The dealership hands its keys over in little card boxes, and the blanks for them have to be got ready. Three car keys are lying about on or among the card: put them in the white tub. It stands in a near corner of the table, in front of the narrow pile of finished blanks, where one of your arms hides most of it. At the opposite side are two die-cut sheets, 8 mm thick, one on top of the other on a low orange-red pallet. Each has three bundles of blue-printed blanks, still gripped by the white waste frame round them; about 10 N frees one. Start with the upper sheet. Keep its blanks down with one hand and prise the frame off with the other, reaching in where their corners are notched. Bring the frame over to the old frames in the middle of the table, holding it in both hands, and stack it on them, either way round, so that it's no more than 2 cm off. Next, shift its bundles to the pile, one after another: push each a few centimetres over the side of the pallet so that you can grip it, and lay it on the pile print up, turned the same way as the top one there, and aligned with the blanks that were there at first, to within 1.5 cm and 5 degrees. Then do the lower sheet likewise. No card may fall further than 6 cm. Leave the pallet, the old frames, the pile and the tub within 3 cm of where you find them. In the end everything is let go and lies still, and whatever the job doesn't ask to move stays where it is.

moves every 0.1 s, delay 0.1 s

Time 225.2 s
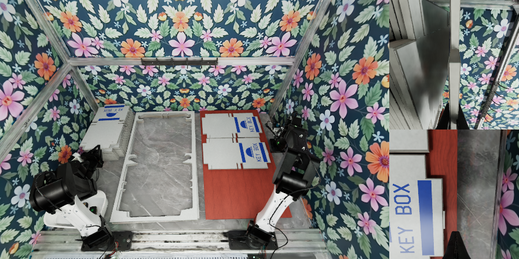C551 R606710378498596528600500505000 L375696381503510599499401510007

L497487503505499503493
L498487503505499503493
L498487503505499503493
L499487503505500503493
L499488502505500503493
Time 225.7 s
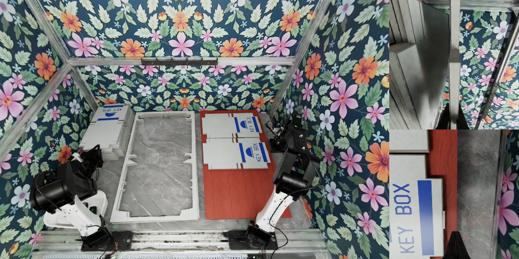C551 R606710378498596528600500505000 L374696381502509600499400509007

L500489501504501503493
L501492500503501502493
L501495500
L501497500
hold
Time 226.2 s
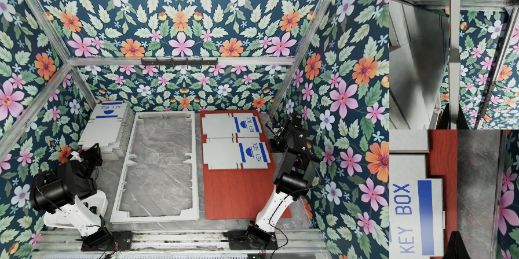C551 R606710378498596528600500505000 L374693382502506600501400506007

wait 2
L501503501498500500493
L501507502496501500493
L500510503492501500493
L500514503488501499493
L501514501487501498493
L503514499483501498514
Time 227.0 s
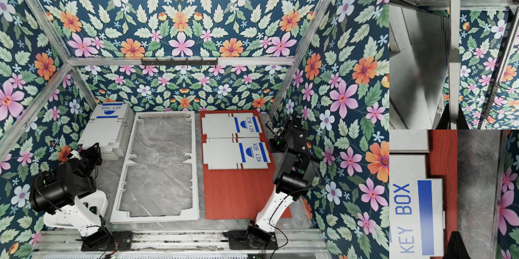C551 R606710378498596528600500505000 L373694383502510599503401510007

L503514498480501498506
L503519497474500497511
L504536494467499494500
L505551490463499491500
L505559486462498490500
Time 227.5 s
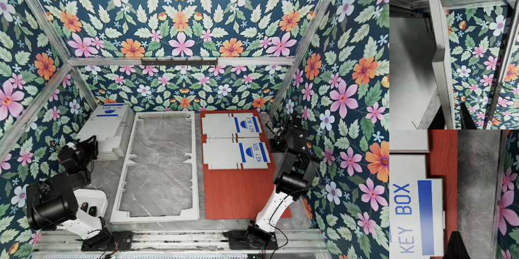C551 R606710378498596528600500505000 L373685386503518598510402518019

L505557483468498490510
L506550483474498491510
L506543483479498491505
L505536484483498492500
L504531486485499493500
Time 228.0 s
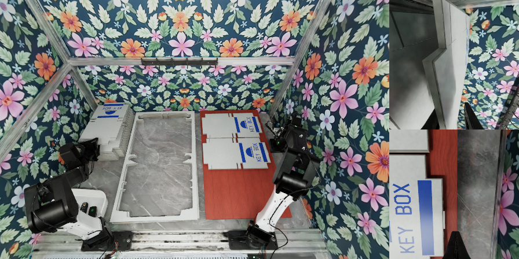C551 R606710378498596528600500505000 L373692385503536593506407536029

L504529486486499494500
L505527487487499494500
L505523489489499495500
L504520491491499495500
L503517492493499496500
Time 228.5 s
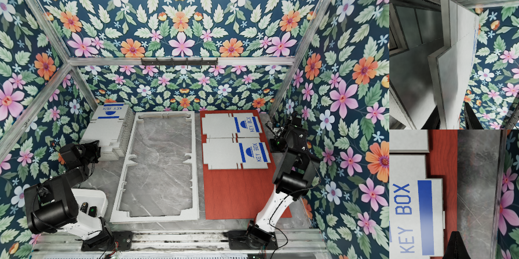C551 R606710378498596528600500505000 L373696383503543590503410543029

L503514494494500496500
L503510495496500497500
L503507497497500498500
L502504498
L501502499
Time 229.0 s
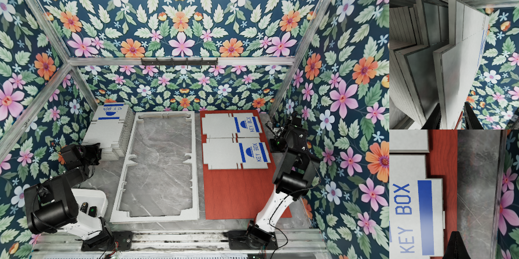C551 R606710378498596528600500505000 L374700382503547588501412547029

hold
hold
R499504503 L501500494
R499508505501500500500 L501498489
R499511505 L501496482
R499513505 L502493479
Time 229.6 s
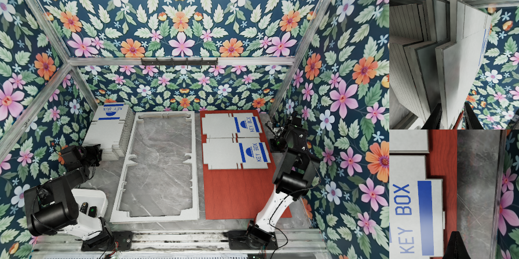C551 R607710379499596528600500505000 L374700380503548588501412548029

R498516503 L501495475
R497517501 L504502473498502499500
R497518500 L511505476496504498500
R497519499 L517504480496506498500
R496520499498501502500 L526500488497510497514
